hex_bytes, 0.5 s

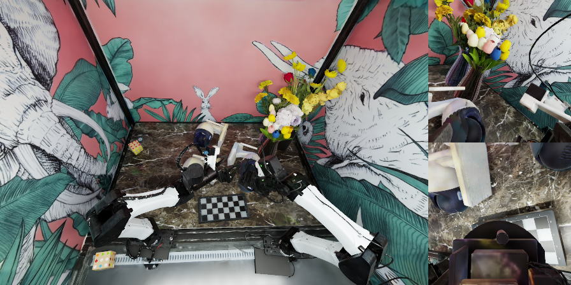R 176 712 324, -46 83 32, 83 53 -18, 69. L 99 631 390, 83 -3 56, 48 -47 -74, 93. Camera 920, 4 79 61, 100 -4 0

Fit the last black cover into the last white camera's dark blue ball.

88E5EE62DA8E6EE9DBB267E397A6826368AE80A000
